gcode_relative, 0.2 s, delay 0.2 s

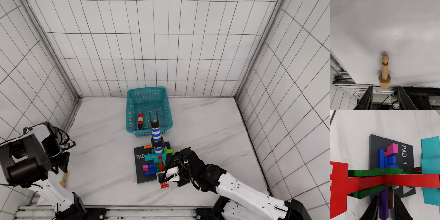R 166 -82 121, 33 60 -73, 84 16 51, 22. L 187 444 59, -39 -2 -92, 7 -100 -1, 34. Camera -123 -60 886, 65 0 -76, 0 -100 0

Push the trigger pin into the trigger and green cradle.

T1 G91 G1 X0.7 Y0.5 Z-1.2 A-1.5 B6.8 C-0.1 S21.8
T2 G91 G1 X-4.2 Y0.3 Z-10.1 A0.0 B0.0 C0.0 S34.0
